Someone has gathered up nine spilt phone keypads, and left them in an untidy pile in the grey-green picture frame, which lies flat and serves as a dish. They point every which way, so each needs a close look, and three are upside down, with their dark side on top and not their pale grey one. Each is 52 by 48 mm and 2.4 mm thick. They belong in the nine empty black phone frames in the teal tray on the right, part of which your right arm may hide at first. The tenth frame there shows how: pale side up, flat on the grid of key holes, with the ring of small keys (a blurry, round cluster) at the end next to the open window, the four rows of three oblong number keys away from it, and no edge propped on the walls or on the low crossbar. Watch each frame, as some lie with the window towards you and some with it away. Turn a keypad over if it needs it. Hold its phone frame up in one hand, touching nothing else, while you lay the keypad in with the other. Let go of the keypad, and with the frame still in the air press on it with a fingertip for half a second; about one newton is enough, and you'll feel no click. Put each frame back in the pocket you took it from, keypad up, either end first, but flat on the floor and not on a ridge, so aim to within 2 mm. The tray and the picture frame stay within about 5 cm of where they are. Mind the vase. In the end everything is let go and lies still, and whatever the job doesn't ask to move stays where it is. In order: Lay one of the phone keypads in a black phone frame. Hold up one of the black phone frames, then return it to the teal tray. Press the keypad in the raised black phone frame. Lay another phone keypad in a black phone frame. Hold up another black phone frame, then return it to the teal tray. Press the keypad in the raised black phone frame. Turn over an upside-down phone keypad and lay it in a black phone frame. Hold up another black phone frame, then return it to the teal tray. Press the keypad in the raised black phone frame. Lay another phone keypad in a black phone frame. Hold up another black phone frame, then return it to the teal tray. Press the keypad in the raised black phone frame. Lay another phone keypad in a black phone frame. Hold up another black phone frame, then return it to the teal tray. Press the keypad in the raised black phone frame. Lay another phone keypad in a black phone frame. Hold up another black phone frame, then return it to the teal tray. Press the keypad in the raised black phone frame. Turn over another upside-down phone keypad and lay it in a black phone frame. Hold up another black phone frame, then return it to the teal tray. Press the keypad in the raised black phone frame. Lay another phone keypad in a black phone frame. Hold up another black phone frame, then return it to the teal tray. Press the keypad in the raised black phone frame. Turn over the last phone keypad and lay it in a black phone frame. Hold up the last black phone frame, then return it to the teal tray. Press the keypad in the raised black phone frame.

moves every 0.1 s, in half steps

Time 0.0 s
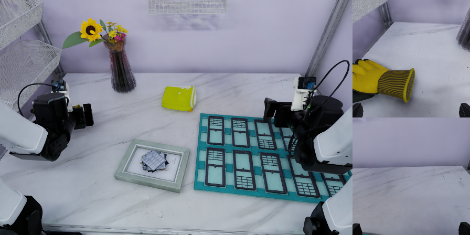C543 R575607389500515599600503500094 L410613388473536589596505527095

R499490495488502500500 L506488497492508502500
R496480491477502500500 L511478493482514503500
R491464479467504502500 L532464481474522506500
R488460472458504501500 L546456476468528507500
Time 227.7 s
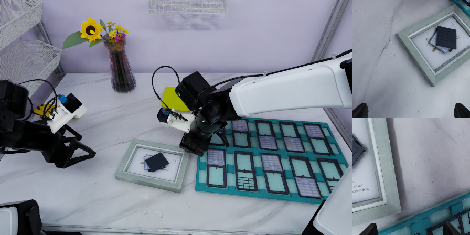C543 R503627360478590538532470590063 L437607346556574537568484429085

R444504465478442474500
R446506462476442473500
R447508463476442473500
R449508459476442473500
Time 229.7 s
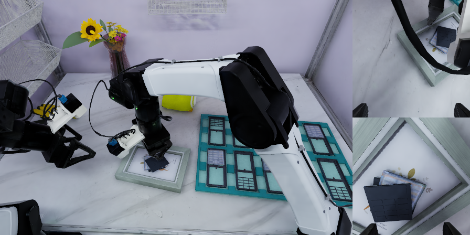C543 R480630352501600505448496585063 L437607346556574537568484429085

R509500473487490495500
R505500475489492496500
R504500477489494496500
R502500480490494497500
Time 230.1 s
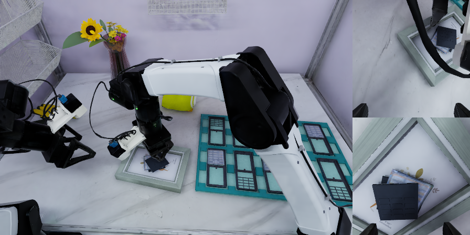C543 R480630351503600503445499584063 L437607346556574537568484429085

R502502485492496498500
R502504489494498499500
R503504495
hold
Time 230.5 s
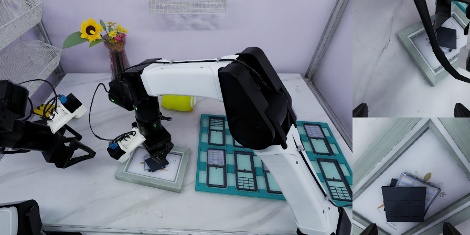C543 R481630349503600500444502583063 L437607346556574537568484429085

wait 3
R500514500
R501524498
R502530497502502501500
R505526496
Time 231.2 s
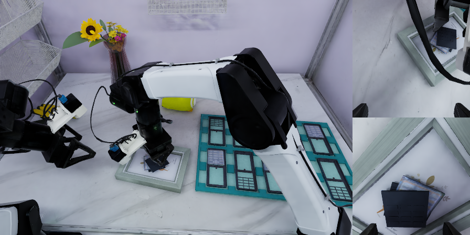C543 R481633348504600499444503583063 L437607346556574537568484429085

R502522497
R498518499504502505500
R499518497504502505500
R499510497504502505500
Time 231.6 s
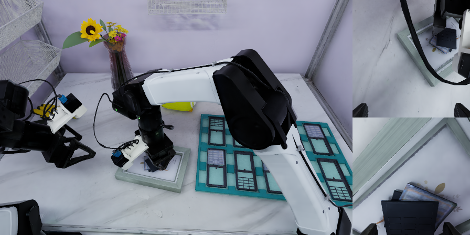C543 R482637347504600499444504583063 L437607346556574537568484429085

R496502500504502505500
R493496500505502507500
R496496500504502505500
R497496498504502505500
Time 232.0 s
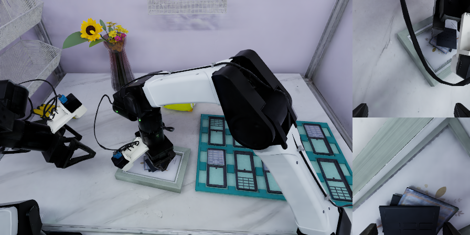C543 R482638348504600499444503583063 L437607346556574537568484429085

R497496498504502505500
R497498498
hold
R497498498
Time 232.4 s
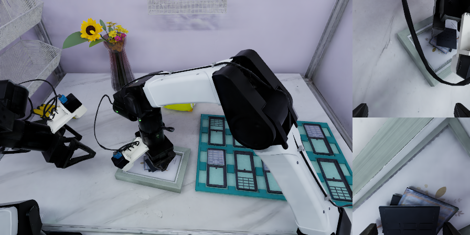C543 R482638348503600499444502583063 L437607346556574537568484429085

R497500498
R497500498
hold
hold
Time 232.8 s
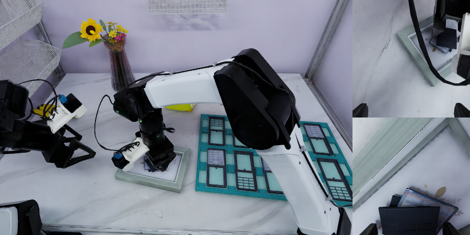C543 R482638348502600501444501583063 L437607346556574537568484429085

hold
hold
hold
hold
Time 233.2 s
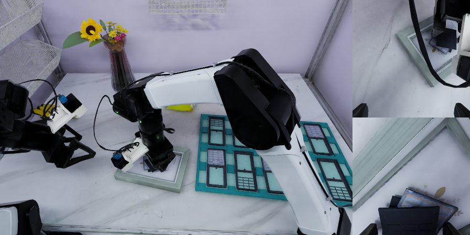C543 R481638348502600501445500583063 L437607346556574537568484429085

hold
R501498498500500500480
R501498498500500500480
R505500496498500499490
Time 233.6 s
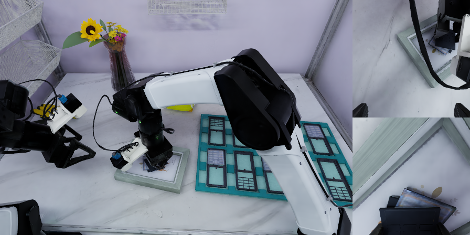C543 R481638348501600502444499583047 L437607346556574537568484429085

R506500497
R506500497
R506500497
R506500497497500498506
R506500497
R506500497
R506500497
R506496497
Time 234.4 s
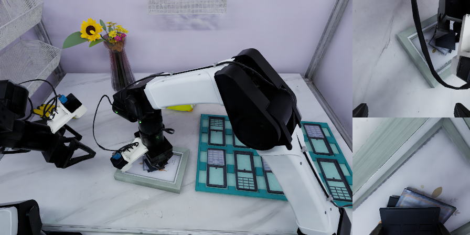C543 R481638348501600502444499583047 L437607346556574537568484429085

R505494499
R505486499
R503478502
R508440507
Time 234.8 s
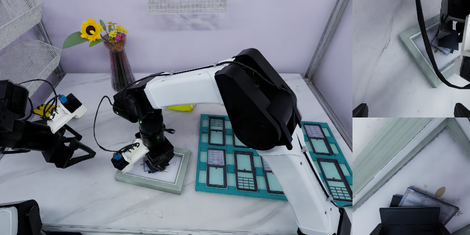C543 R482637346503600499444503583047 L437607346556574537568484429085

R512402516
R507386527507500504500
R510384531508498507500
R513420526507498504500
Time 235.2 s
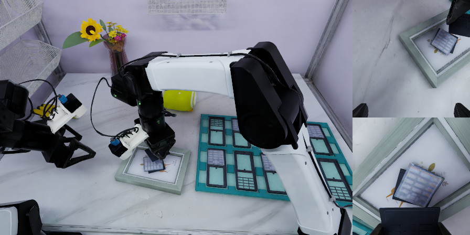C543 R483624347502600498445503583047 L437607346556574537568484429085

R511456518506498501500
R504480514506498501500
R495484516507498504500
R492484518509498505500
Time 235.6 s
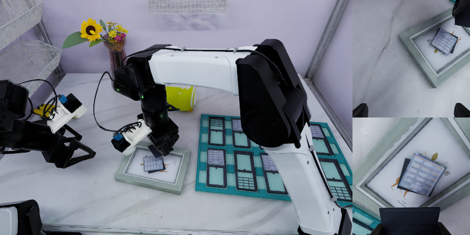C543 R486622347504600497445505584047 L437607346556574537568484429085

R492484518509498505500
R490484517509498505500
R491486516509498505500
R493490512507498504500
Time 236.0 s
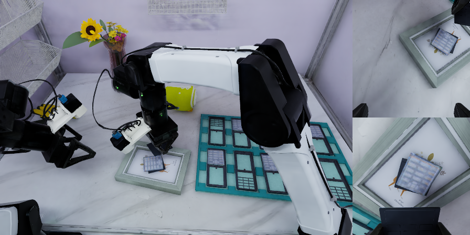C543 R485621348503600498444503583047 L437607346556574537568484429085

R497494510505500503500
R496496507
R497498505
R498500503
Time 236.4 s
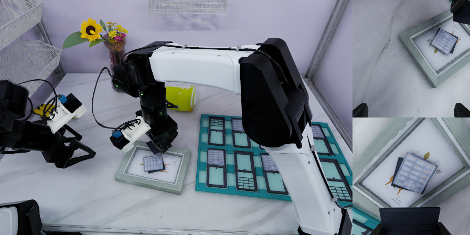C543 R484620349502600500444501583047 L437607346556574537568484429085

hold
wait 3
R502498501493506508500 L509498505509506496500
R503498502488512514500 L517496507517514494500
R505496503482520524500 L529494514527522490500
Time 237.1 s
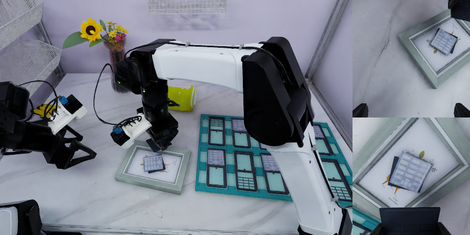C543 R484619351497600499446499584047 L437608346558573537567484427085

R506498497475524527500 L538488522533528487500
R507502492468526532500 L550482529541532484500
R502504489466528536500 L561478535545536482500
R500504488464528539500 L566474538548538481500
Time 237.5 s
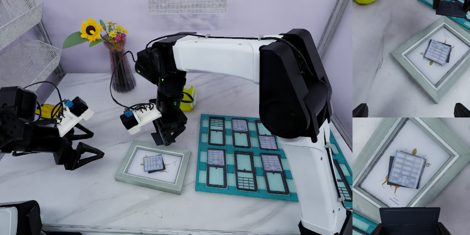C543 R487617352482598490458502591047 L444608348567563538556491417085

R497500489464528539500 L566470542550538481500
R493496492464528542500 L566468542551538479500
R492494493463528544500 L567466541554538478500
R493494492462528543500 L567464541554538478500
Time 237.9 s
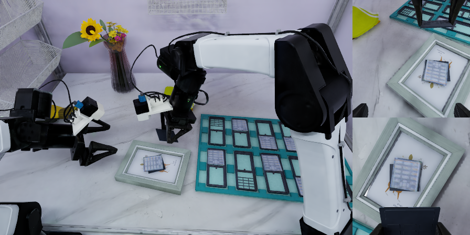C543 R488616354463591481471508595047 L452608353579550536541502409085

R492492493462530543500 L566460538556538479500
R491490492461528544500 L566458538557538477500
R492488493462528545500 L565458535559538478500
R491486495462528545500 L567460532559538478500
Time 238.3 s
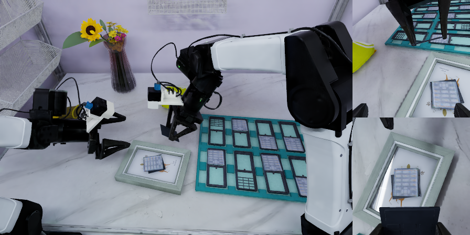C543 R489614355444579476484518597047 L461608358588536530525516405085

R492484498462530545500 L566460529559538478500
R491480499463528548500 L566456529560538477500
R491480499463528548500 L565450531560536477500
R492478502463528548500 L567444532562536476500
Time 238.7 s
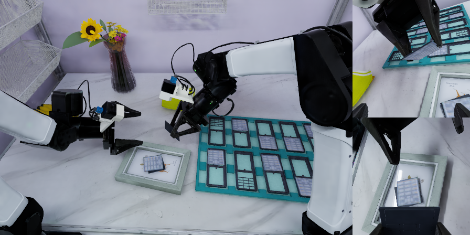C543 R491612356426563476495531595047 L470608361595523520511532406085

R492478502466526547500 L565446528561536475500
R490478501474518538500 L547454518548528481500
R491476504474518538500 L541460510542526483500
R493476505474518538500 L536464505539524483500
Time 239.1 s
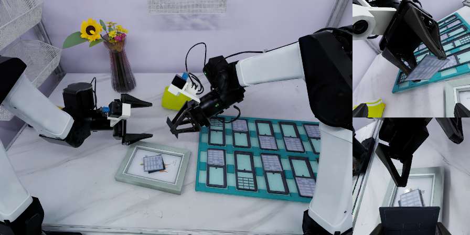C543 R490610358415548480502541591047 L477604365599512510503550414085

R497482501475516532500 L533474503533522487500
R499480506475518536500 L528482500530520487500
R497478510473520540500 L524480498530522487500
R497480505478516534500 L520482498525518489500
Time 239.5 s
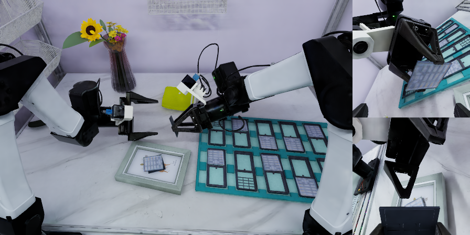C543 R491609359407534486507553584047 L480604365600506502498560420085

R496474511480516535500 L514486496516512493500
R496468514482516536500 L509486496510506494500
R499472509484512532500 L508490498506504497500
R497470510484514532500 L507492500505504499500
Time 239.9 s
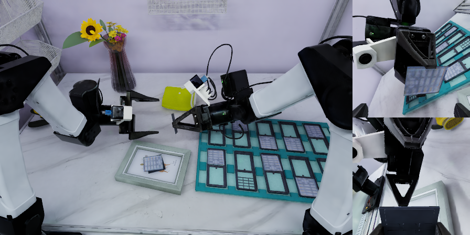C543 R491606362402521493508562578047 L481602365600504499497564423085

R493472512485516535500 L507496500
R493486505480516535500 L506498501
R492494502479518532500 L504500500
R494490503487514523500
